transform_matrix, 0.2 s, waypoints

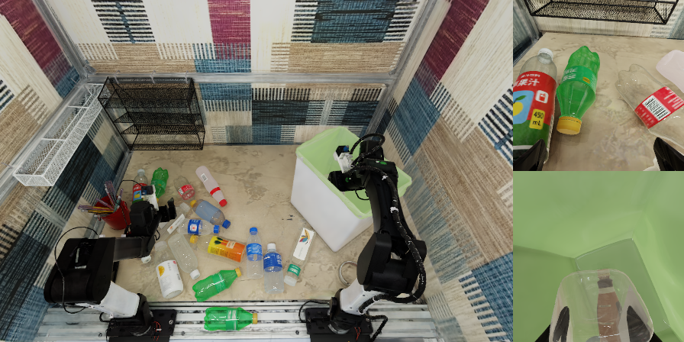R 392 -327 195, 45 25 -85, 21 -96 -17, 52. L 392 321 76, 89 8 -44, 10 -99 2, 93. Camera -107 -49 914, 61 -1 -79, -1 -100 0
right matrix: 0.867 0.206 0.455 0.392 0.097 -0.963 0.251 -0.327 0.489 -0.173 -0.855 0.195; gripper: 0.052
left matrix: 0.439 0.100 0.893 0.392 0.065 -0.995 0.079 0.321 0.896 0.023 -0.443 0.076; gripper: 0.093

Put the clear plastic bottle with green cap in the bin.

right matrix: 0.798 0.449 0.403 0.407 0.352 -0.889 0.295 -0.320 0.490 -0.093 -0.867 0.139; gripper: 0.030
left matrix: 0.438 0.100 0.893 0.392 0.065 -0.995 0.079 0.321 0.896 0.023 -0.443 0.076
